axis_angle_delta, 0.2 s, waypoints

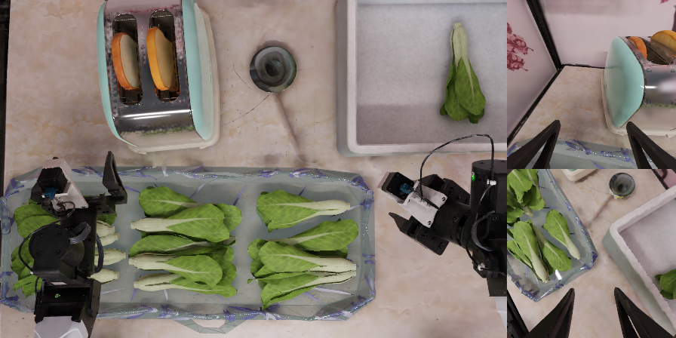R 344 -215 172, 25 41 -88, 86 -52 0, 56. L 410 328 145, 93 9 -36, 10 -99 2, 94. Camera 366 10 953, 4 3 -100, 0 -100 -3

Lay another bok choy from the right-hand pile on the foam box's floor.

right position: -7.5 4.4 -1.5; rotation: 0.05 0.00 1.00 18.1; gripper: 5.6
left position: 0.0 0.0 0.0
